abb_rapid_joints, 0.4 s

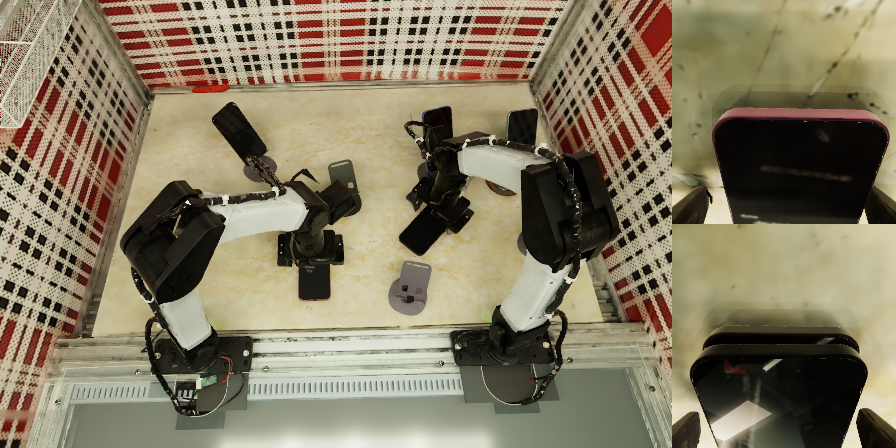R joints 18 104 65 -53 -1 61, 293 -206 25, -2 1 -100, -69 -72 0, 93. L joints -49 102 61 -49 -1 -49, 199 82 14, -1 2 -100, 0 -100 -2, 93. Camera -143 24 829, 47 0 -88, -2 -100 -2
T_ROB_R: MoveAbsJ [18.0,103.6,65.4,-52.7,-0.8,61.1], vmax, fine, tool0;
T_ROB_R: g_MoveTo 93.2;
T_ROB_L: MoveAbsJ [-48.8,102.4,61.0,-49.4,-1.4,-49.4], vmax, fine, tool0;
T_ROB_L: g_MoveTo 93.1;

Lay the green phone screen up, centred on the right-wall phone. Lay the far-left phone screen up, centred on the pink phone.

T_ROB_R: MoveAbsJ [17.5,100.5,69.5,-59.3,-0.4,60.2], vmax, fine, tool0;
T_ROB_R: g_MoveTo 93.6;
T_ROB_L: MoveAbsJ [-48.6,99.9,65.9,-56.9,-2.1,-49.9], vmax, fine, tool0;
T_ROB_L: g_MoveTo 93.6;
